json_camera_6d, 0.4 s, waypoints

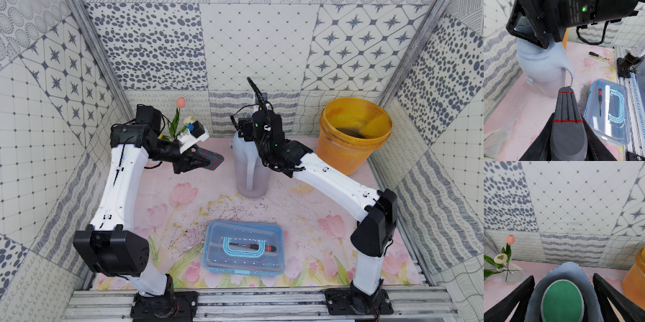R 45 -142 783, -14 -61 78, 99 -11 9, 77. L -113 -6 720, 77 17 61, 30 75 -59, 26. Camera 885, 0 -63 -77
{"right": {"position": [0.045, -0.142, 0.783], "rotation": [-0.027, -0.783, -0.621, 0.990, -0.105, 0.091], "gripper": 0.077}, "left": {"position": [-0.113, -0.006, 0.720], "rotation": [0.557, -0.642, -0.527, 0.302, 0.747, -0.592], "gripper": 0.026}}

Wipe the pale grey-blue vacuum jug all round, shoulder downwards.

{"right": {"position": [0.040, -0.133, 0.766], "rotation": [-0.108, -0.751, -0.651, 0.854, -0.406, 0.327], "gripper": 0.064}, "left": {"position": [-0.113, -0.005, 0.720], "rotation": [0.557, -0.643, -0.527, 0.302, 0.747, -0.592], "gripper": 0.012}}
